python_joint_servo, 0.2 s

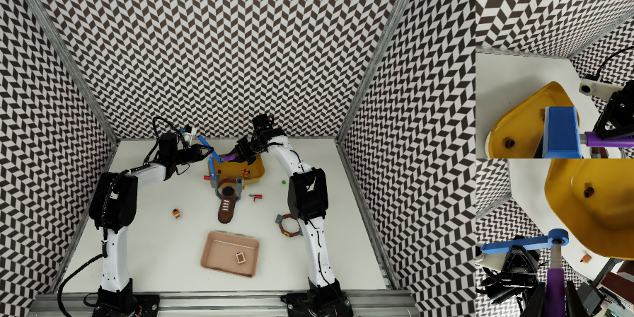R joints 16 135 124 -49 -49 70, 491 -23 160, 9 81 -58, -60 -42 -68, 17. L joints -13 125 85 20 44 -34, 539 60 153, 49 -83 -26, -46 -50 73, 12. Camera -114 -56 892, 63 0 -77, -1 -100 -1
right.servo_j([0.277, 2.354, 2.168, -0.856, -0.847, 1.223])
right.gripper.move(0.017)
left.servo_j([-0.221, 2.183, 1.478, 0.347, 0.769, -0.589])
left.gripper.move(0.012)

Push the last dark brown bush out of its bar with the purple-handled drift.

right.servo_j([0.285, 2.366, 2.170, -0.842, -0.852, 1.241])
right.gripper.move(0.000)
left.servo_j([-0.221, 2.183, 1.478, 0.347, 0.768, -0.589])
left.gripper.move(0.000)
